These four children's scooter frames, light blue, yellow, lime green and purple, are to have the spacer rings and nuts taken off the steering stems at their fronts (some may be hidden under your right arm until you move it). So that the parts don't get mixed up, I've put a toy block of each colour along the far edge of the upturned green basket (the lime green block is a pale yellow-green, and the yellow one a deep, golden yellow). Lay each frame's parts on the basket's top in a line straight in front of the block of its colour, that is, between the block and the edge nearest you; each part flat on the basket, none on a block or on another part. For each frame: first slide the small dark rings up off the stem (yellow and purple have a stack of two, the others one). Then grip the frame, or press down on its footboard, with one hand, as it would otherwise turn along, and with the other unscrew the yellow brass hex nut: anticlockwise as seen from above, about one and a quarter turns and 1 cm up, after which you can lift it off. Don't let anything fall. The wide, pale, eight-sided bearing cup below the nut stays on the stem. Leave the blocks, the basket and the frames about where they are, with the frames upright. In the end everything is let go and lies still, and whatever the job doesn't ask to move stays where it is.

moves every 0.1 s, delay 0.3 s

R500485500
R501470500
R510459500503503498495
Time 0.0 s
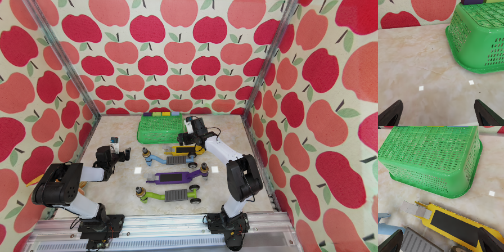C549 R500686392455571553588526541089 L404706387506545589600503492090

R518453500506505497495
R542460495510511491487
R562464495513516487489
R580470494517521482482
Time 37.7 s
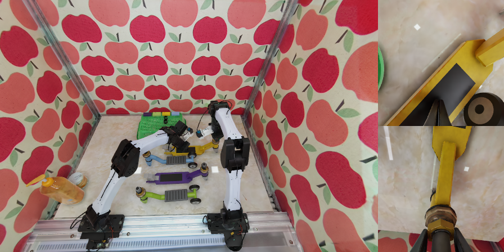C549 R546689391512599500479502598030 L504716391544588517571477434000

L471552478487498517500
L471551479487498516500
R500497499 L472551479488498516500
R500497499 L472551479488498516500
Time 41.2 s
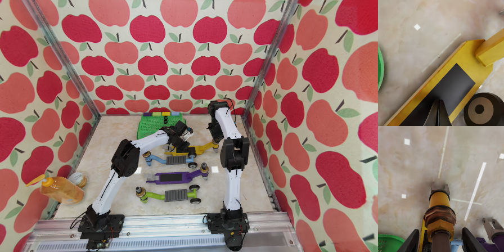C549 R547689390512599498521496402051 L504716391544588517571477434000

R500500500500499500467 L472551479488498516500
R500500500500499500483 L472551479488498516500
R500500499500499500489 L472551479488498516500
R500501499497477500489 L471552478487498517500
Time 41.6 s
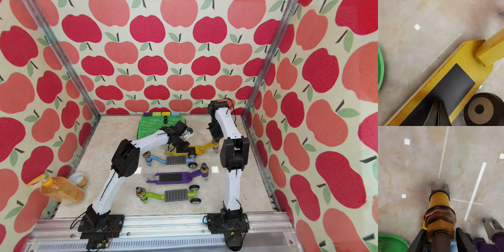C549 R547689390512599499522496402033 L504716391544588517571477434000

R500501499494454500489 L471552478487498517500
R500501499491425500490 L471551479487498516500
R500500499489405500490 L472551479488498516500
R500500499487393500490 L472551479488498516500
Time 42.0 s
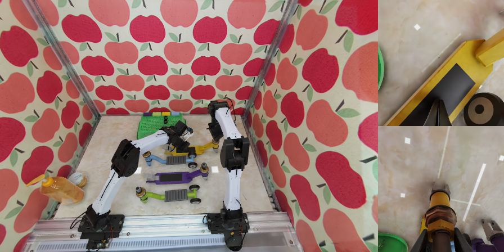C549 R547689391512599499530495405030 L504716391544588517571477434000

R500500499486386500490 L472551479488498516500
R500500499485380500490 L471551478487498516500
R500500499485373500490 L471551478487498517500
R500500499484366499490 L471552478487498517500
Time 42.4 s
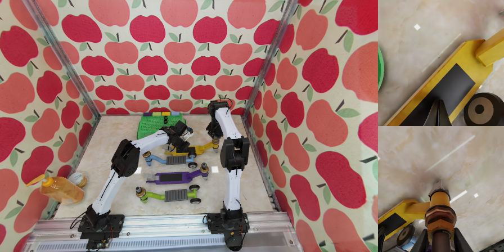C549 R547688391512599499589489456030 L504716391544588517571477434000

R500500499483360499490 L471551479488498516500
R500499499482353499490 L472551479488498516500
R500499499481346499490 L472551479488498516500
R500499499483359499490 L471552478487498517500
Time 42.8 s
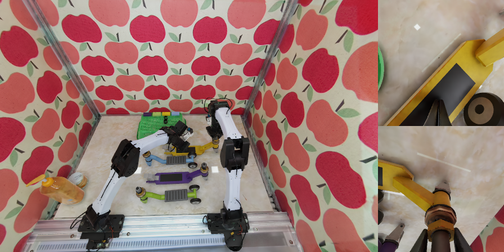C549 R547688391512599499589490544030 L504716391544588517571477434000

R501500499485372499490 L471552478487498517500
R501500499488398499490 L471551478487498516500
R501500500491424499490 L472551479488498516500
R501500499494450499490 L472551479488498516500
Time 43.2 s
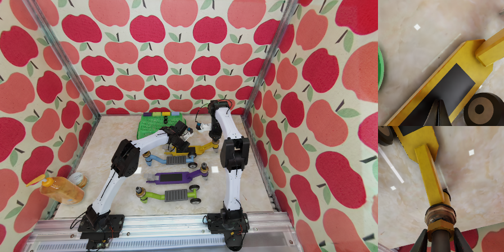C549 R546688391512599499521498598030 L504716391544588517571477434000

R501501499496472500490 L471551479487498516500
R501501499498486500490 L471551478487498516500
R500501499499493500490 L471551478487498516500
R500501499499496500523 L471551478488498516500
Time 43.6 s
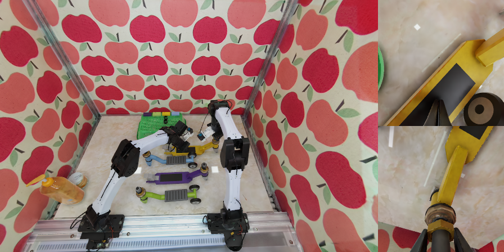C549 R546688391512599499454506589030 L504716391544588517571477434000

R500501499499498500523 L471552478487498516500
R500501499499499500516 L471552478487498517500
L471552478487498517500
L471551479487498516500
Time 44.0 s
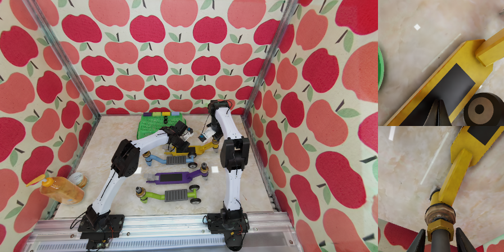C549 R546688391512599500446507584043 L504716391544588517571477434000

L472551479488498516500
L472551479488498516500
L472551479488498516500
R500500499502526500500 L471552478487498517500
R500500499505551500500 L471552478487498517500
R500500499509582500500 L471551478487498517500
R500500500512603500500 L472551479488498516500
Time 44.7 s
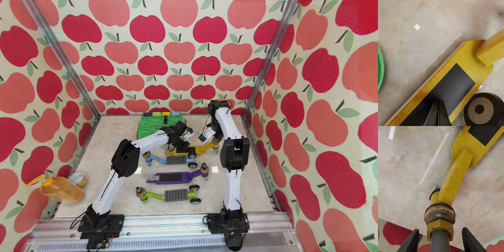C549 R546688391512599500447507584051 L504716391544588517571477434000

R500500500514617500500 L472551479488498516500
R500500500515627500500 L472551479488498516500
R500500500516637500500 L471551479487498517500
R500500500518648500500 L471551478487498517500
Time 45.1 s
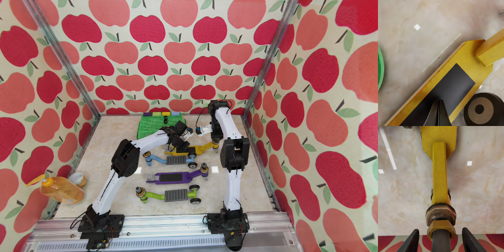C549 R546688391512599499511499599051 L504716391544588517571477434000

R500500501519658500500 L471551479487498516500
R500500502521668500500 L472551479488498516500
R500500502520657500500 L472551479488498516500
R500500503518646500500 L472551479488498516500
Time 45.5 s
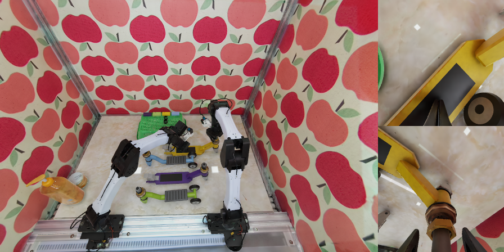C549 R547688391512599498584490554051 L504716391544588517571477434000

R500500503515621500500 L471552478487498517500
R499500503512595500500 L471551478487498517500
R499500503509570500500 L471552478487498517500
R499500503507544500500 L472551479488498516500
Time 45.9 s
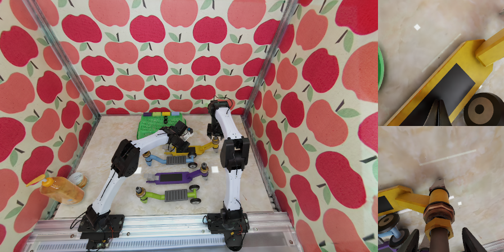C549 R547688390512599498594487469051 L504716391544588517571477434000

R499500504504524500500 L472551479488498516500
R499500504503513500500 L472551479488498516500
R499500504502507500500 L471551478487498517500
R499500504502504500500 L471552478487498517500
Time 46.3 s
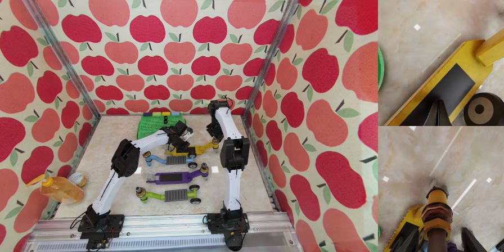C549 R547688390512599497557491418051 L504716391544588517571477434000

R500500504 L471551478487498516500
R500501503 L472551479488498516500
R500501503 L472551479488498516500
R499501503 L471551479487498516500
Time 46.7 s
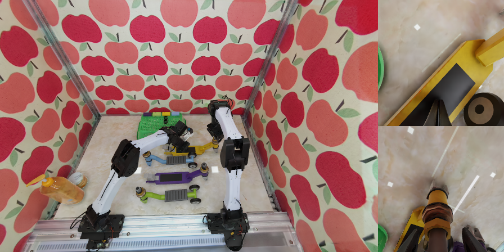C549 R547687390512599498550492414051 L504716391544588517571477434000

R500501502 L471552478487498517500
L471552478487498517500
L472551479488498516500
L472551479488498516500
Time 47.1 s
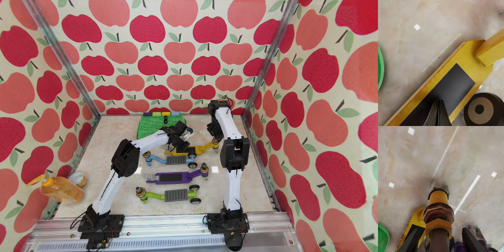C549 R547687390512599499549493413051 L504716391544588517571477434000

L472551479488498516500
L471551478487498517500
R500501499499497500467 L471552478487498517500
R500501499499493500467 L471551479487498516500
R500501499499494500482 L472551479488498516500
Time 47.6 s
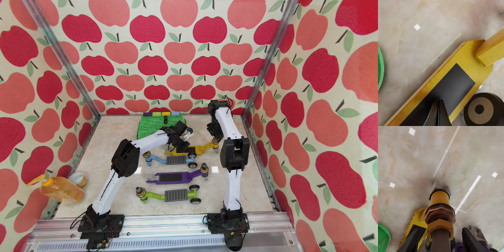C549 R547687391512599499549493413051 L504716391544588517571477434000

R500501499499496500489 L472551479488498516500
R500501499496477500489 L472551479488498516500
R500501499494458500489 L471551478487498517500
R500500499491433500490 L471552478487498517500
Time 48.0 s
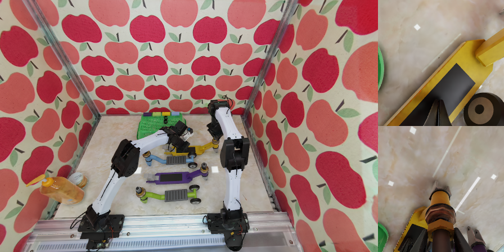C549 R547687391512599499553493415030 L504716391544588517571477434000

R500500499489416500490 L471551479487498516500
R500500499488404499490 L472551479488498516500
R500500499487398499490 L472551479488498516500
R500500499487395499490 L472551479488498516500
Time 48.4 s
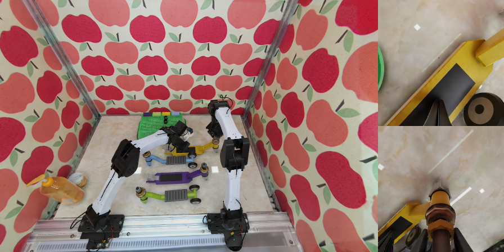C549 R547687391512599499582490443030 L504716391544588517571477434000

R501500499487391499490 L471552478487498517500
R501500499486387499490 L471552478487498517500
R501500499486383499490 L471551478487498517500
R501500499485379499490 L472551479488498516500
